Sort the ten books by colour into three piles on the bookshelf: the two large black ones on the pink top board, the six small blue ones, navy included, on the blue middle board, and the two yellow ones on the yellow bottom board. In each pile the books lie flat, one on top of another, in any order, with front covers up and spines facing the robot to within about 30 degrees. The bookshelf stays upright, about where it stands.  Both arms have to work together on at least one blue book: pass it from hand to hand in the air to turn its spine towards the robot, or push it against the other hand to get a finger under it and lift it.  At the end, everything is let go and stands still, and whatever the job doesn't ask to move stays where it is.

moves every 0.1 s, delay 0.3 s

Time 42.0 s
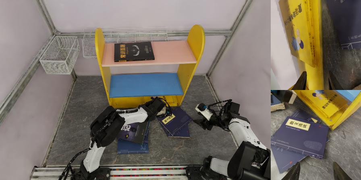C550 R592690356443565550566501575058 L519697381514569571496572431036

R505511504466525534500 L429487456490517500500
R506511504464525534500 L431488454493517498500
R506512504463525534500 L433490451494516496500
R505513504463524533500 L436493449496514494500
R505514503463523531500 L440494448497513492500
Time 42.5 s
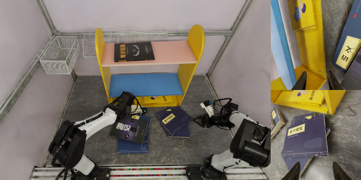C550 R596699359433562542574552542058 L486684371525572565493568427036

R504509501467520527500 L448497448499511491500
R504505501471517523500 L455499449500509490500
R506497501479513518500 L461503456500504491500
R507492502484511514500 L461505464499498493500
R505491501489508511500 L482509474497501494500
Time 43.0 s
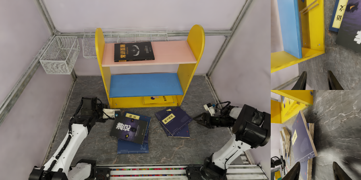C550 R599707361425557535559581495058 L455675359532564570501574433036

R502492499493505509500 L501513480495505496500
R499494498494503508500 L514515484495508496500
R499495498495503507500 L514515485495506497500
R499495499496503506500 L512515486495505497500
R500495499497503506500 L510514487495504497500
